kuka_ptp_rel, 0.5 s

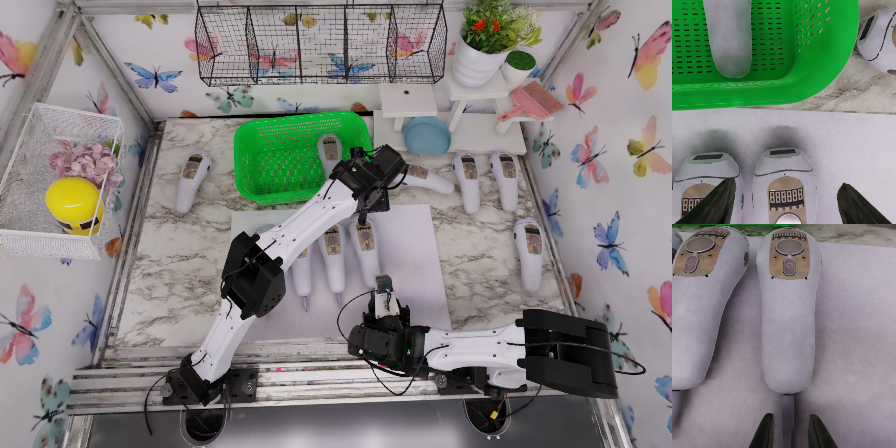R joints 78 86 29 -10 51 58, 178 -82 45, 81 10 -58, 13 -99 1, 21. L joints -46 133 129 -65 -14 -48, 395 -50 129, 41 -8 -91, 4 -99 10, 69. Camera -39 40 894, 44 -3 -90, -3 -100 2

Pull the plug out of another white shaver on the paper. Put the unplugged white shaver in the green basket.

R: GRIP(20.8)
L: PTP_REL {A1 -5.02, A2 -0.65, A3 -4.66, A4 -1.71, A5 0.77, A6 -6.15}
L: GRIP(70.2)
